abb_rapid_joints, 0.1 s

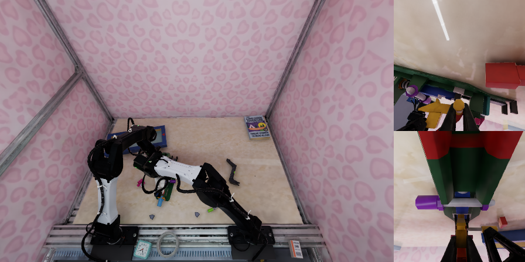R joints 63 133 116 -66 24 -108, 277 94 76, 40 -8 -91, 18 98 -1, 13. L joints -13 127 96 -71 31 -94, 342 136 46, -31 -46 -83, 95 -17 -27, 10. Camera -114 -80 884, 64 1 -77, 0 -100 -2
T_ROB_R: MoveAbsJ [63.1,133.0,116.4,-66.3,23.8,-108.4], vmax, fine, tool0;
T_ROB_R: g_MoveTo 13.0;
T_ROB_L: MoveAbsJ [-13.1,126.7,95.5,-71.3,31.5,-93.6], vmax, fine, tool0;
T_ROB_L: g_MoveTo 9.9;

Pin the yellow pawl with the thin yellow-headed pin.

T_ROB_R: MoveAbsJ [63.3,132.9,116.4,-66.0,23.8,-108.2], vmax, fine, tool0;
T_ROB_R: g_MoveTo 0.0;
T_ROB_L: MoveAbsJ [-13.3,126.8,95.7,-71.3,31.7,-93.7], vmax, fine, tool0;
T_ROB_L: g_MoveTo 0.0;
